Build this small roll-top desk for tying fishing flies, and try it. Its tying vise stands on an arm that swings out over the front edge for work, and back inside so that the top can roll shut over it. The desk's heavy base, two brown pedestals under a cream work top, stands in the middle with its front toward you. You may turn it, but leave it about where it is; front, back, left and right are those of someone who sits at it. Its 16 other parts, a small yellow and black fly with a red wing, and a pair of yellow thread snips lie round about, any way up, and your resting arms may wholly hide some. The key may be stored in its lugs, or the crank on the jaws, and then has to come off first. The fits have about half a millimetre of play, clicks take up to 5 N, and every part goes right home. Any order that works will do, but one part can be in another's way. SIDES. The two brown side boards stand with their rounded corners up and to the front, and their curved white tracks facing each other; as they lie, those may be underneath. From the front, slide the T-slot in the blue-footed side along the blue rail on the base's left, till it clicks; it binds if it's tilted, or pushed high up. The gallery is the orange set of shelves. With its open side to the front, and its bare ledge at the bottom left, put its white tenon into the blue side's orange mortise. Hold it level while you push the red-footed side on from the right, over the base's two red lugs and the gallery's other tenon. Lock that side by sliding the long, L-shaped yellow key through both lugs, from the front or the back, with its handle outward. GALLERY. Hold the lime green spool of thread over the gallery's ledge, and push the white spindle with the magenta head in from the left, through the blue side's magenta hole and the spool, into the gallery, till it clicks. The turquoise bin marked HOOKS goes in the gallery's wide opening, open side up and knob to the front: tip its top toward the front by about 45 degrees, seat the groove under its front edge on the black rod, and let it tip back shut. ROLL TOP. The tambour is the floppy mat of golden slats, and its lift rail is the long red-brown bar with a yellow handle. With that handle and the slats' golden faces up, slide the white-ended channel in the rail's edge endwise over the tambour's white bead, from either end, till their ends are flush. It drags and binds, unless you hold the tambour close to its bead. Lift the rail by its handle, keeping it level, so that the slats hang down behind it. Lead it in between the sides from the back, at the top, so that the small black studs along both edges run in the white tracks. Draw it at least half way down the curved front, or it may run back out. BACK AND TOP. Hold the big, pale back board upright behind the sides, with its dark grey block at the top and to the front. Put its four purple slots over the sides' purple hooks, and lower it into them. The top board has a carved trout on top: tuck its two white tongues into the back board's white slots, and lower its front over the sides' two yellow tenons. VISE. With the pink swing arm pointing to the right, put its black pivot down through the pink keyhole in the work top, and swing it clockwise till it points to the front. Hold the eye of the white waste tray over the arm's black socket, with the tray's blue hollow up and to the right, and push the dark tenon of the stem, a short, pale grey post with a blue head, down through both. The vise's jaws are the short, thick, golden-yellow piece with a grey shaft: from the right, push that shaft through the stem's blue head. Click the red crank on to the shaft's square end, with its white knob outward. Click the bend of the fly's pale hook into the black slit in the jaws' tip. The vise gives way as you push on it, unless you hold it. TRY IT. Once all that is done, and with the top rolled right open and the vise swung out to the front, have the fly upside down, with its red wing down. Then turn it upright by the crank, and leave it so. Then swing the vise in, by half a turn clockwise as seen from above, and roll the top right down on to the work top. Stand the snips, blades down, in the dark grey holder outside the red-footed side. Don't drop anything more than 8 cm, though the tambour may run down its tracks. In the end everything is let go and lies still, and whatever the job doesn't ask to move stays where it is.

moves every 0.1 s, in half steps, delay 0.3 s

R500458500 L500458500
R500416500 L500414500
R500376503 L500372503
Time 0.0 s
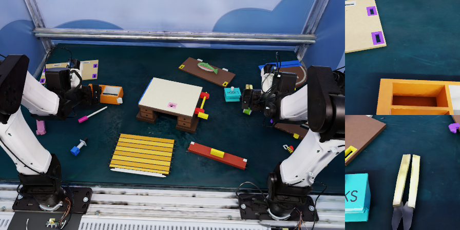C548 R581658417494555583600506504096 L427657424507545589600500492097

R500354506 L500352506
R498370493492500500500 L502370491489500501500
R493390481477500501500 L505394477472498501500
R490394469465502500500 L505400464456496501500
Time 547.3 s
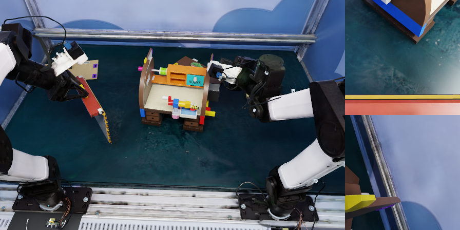C548 R544621418453507588533409525000 L443625385560570538553501415040

R497502497 L500496503
L500498503
hold
hold
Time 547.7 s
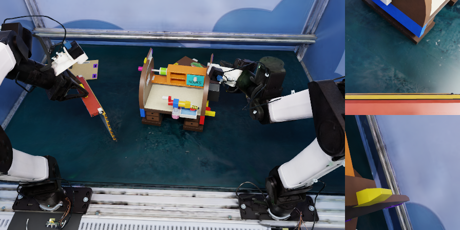C548 R544622417451508587532409527000 L443625385560570539553501415040

hold
hold
hold
hold
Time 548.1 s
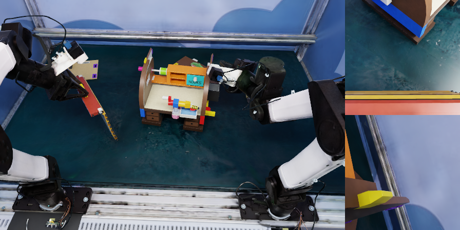C548 R543622417450508586532409527000 L443625385560570539553502415040

hold
hold
hold
hold
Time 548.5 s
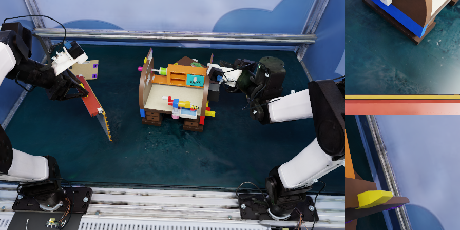C548 R543622417450508586532409527000 L443625385560570539553502415040

hold
hold
hold
hold
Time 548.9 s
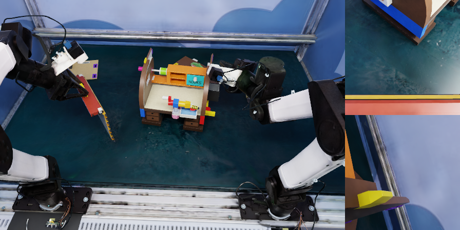C548 R543622417450508586532409527000 L443625385560570539552502415040

hold
hold
hold
hold
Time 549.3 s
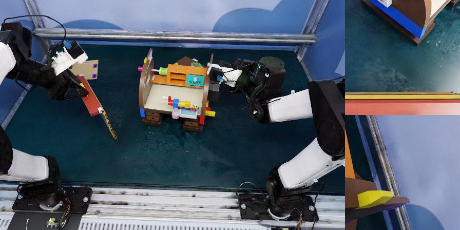C548 R543622417450508586532409527000 L443625385560569539552502415040

hold
hold
hold
hold
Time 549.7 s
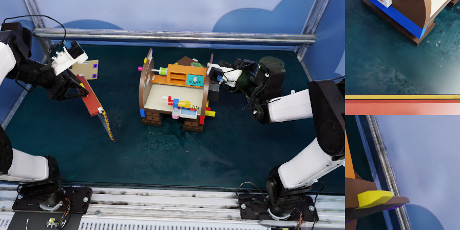C548 R543622417450508586532409527000 L443625385560569539552502415040

hold
hold
hold
hold
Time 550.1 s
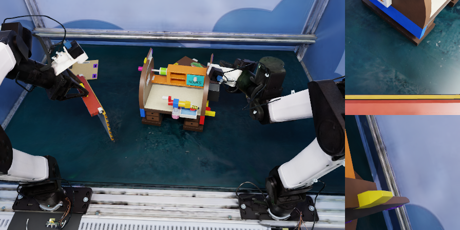C548 R543622417450508586532409527000 L443625385560569539552502415040

hold
hold
hold
hold
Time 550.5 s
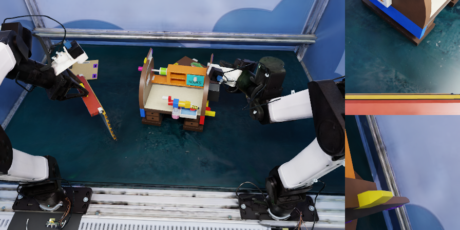C548 R543622417450508586532409527000 L443625385560569539552502415040

hold
hold
hold
hold
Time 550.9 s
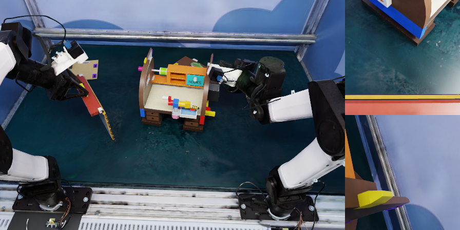C548 R543622417450508586532409527000 L443625385560569539552502415040

hold
hold
hold
hold
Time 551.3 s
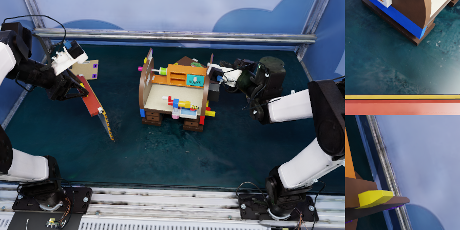C548 R543622417450508586532409527000 L443625385560569539552502415040

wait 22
L491478516500506500490
L482454532500512500490
L475446558501508499490
L472448569504502498490
L487470542
L488482546500492497490
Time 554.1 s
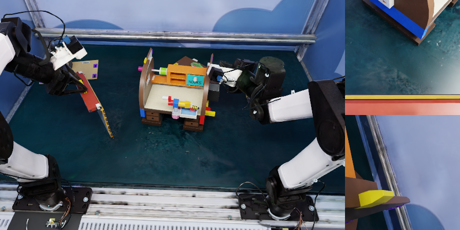C548 R543622417450508586532409527000 L442622390561570536551501414040

L486486557503484497490
L488486552503484497490
L486488569504478498490
L484490580503472500490
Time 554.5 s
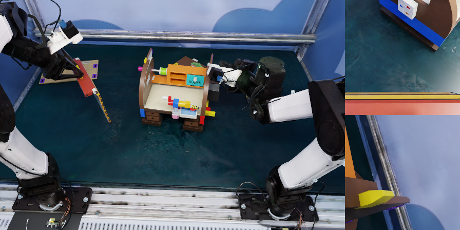C548 R543622417450508586532409527000 L439618398561570537551501414040

L485490594504466501490
L484492601504460504490
L484488601506458505490
L484484604507456504490
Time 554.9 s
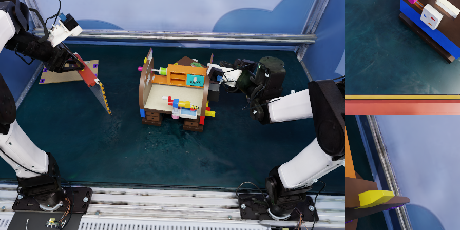C548 R543622417450508586532409527000 L437618408559569543559499420040

L486480606509454505490
L487478604509454505490
L491474605510452504490
L493470607512452505490
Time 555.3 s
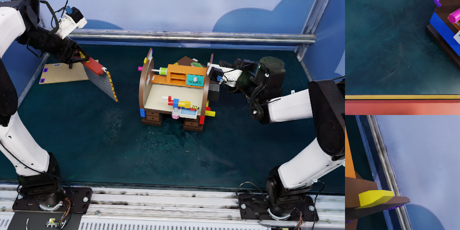C548 R543622417450508586532409527000 L437619420551570550572498430040

L495466606512452505490
L497462608512450505490
L504456606513450504490
L510452606514448505490
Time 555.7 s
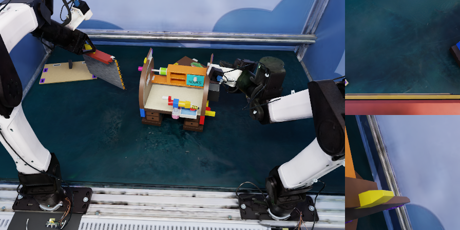C548 R543622417450508586532409527000 L439619434540571558584497446040

L519450601514450505490
L526446599514450505490
L511456572513460504490
L516458560511462502490
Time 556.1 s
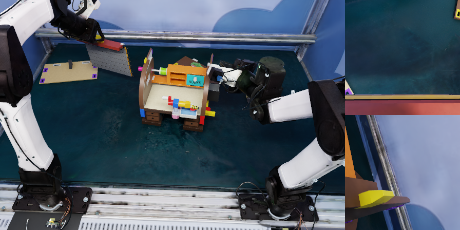C548 R543622417450508586532409527000 L443617445530572563591498459040

L522462553510464504490
L514464547510468507490
L532466542510472504490
L541470535507472504490
